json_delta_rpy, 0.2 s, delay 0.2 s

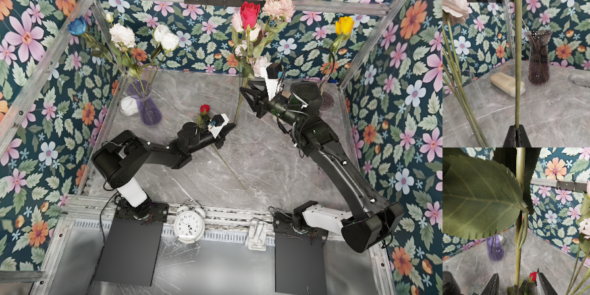R 302 -51 412, 60 79 -9, 79 -61 -8, 34. L 308 -16 190, 57 -82 -5, -82 -57 -11, 4. Camera -183 -6 946, 46 3 -89, 8 -100 1

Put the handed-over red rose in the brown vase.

{"right": {"position": {"x": 2.9, "y": 3.9, "z": -0.6}, "rotation": {"roll": 0.0, "pitch": 0.1, "yaw": 0.1}}, "left": {"position": {"x": 0.4, "y": 0.4, "z": -0.3}, "rotation": {"roll": 0.1, "pitch": -0.1, "yaw": -0.1}, "grip": 0.00}}
